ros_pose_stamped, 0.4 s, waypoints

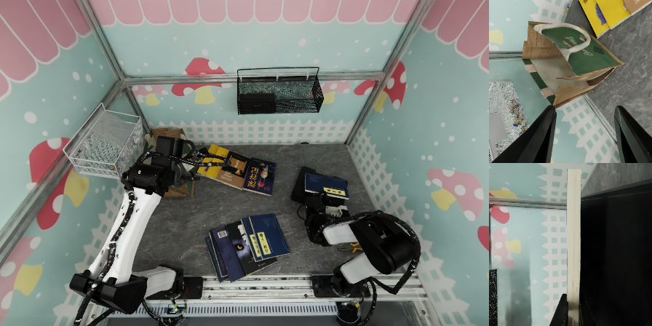R 338 -301 106, 84 -49 -23, -25 4 -97, 9. L 321 268 325, 69 10 -71, -56 -55 -62, 55. Camera -129 47 890, 64 0 -77, -1 -100 0
right_pose: {position: {x: 0.3383, y: -0.3007, z: 0.1057}, orientation: {x: -0.420, y: 0.664, z: -0.550, w: 0.283}}
right_gripper: {position: 0.0090}
left_pose: {position: {x: 0.3211, y: 0.2682, z: 0.3255}, orientation: {x: -0.824, y: 0.422, z: -0.307, w: 0.220}}
left_gripper: {position: 0.0550}

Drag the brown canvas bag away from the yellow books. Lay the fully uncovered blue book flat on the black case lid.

right_pose: {position: {x: 0.3376, y: -0.2936, z: 0.0916}, orientation: {x: -0.433, y: 0.648, z: -0.543, w: 0.313}}
right_gripper: {position: 0.0397}
left_pose: {position: {x: 0.4255, y: 0.2723, z: 0.2999}, orientation: {x: -0.906, y: 0.189, z: -0.325, w: 0.193}}
left_gripper: {position: 0.0544}
